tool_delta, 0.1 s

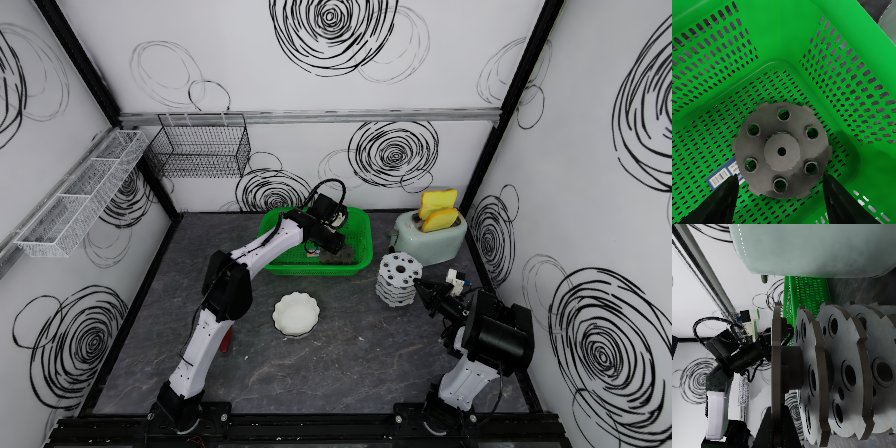R 223 750 456, -68 3 74, 0 100 -4, 6. L -18 784 634, 31 85 42, 80 0 -59, 64. Camera 882, -1 74 67, 100 1 0

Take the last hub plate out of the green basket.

R500507498499501504494 L500500500500500500499
